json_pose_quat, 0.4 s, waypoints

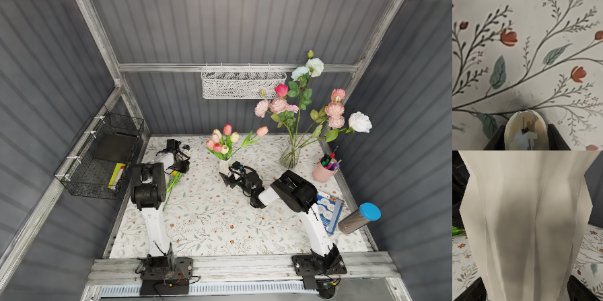R 426 59 79, 72 69 -8, 69 -72 0, 73. L 483 296 18, 37 -15 -92, -36 -93 1, 37. Camera -110 74 887, 64 -1 -77, -2 -100 0
{"right": {"position": [0.426, 0.059, 0.079], "rotation": [0.253, -0.683, -0.272, -0.629], "gripper": 0.073}, "left": {"position": [0.483, 0.296, 0.018], "rotation": [0.040, 0.963, -0.178, 0.201], "gripper": 0.037}}

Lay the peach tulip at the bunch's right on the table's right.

{"right": {"position": [0.404, 0.038, 0.079], "rotation": [0.252, -0.688, -0.272, -0.624], "gripper": 0.080}, "left": {"position": [0.468, 0.281, 0.060], "rotation": [0.056, 0.947, -0.198, 0.245], "gripper": 0.038}}
